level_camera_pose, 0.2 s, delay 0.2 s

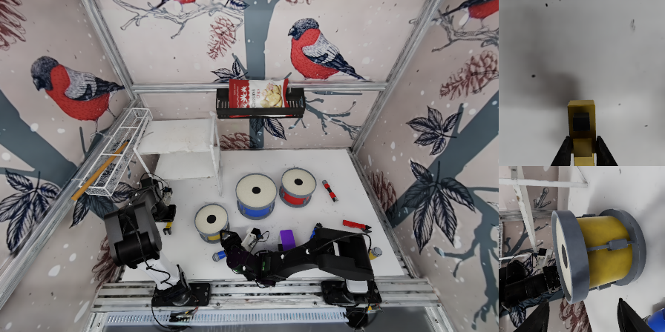R -99 773 296, -57 37 73, 22 93 -30, 60. L -361 834 402, 0 99 11, 100 0 1, 22. Camera 879, 0 76 65, 100 0 0
R475693324443537573522593470060 L410708351500599511600500501022

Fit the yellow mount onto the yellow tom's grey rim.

R476692324446536576526593474061 L412704350502600509600497505000
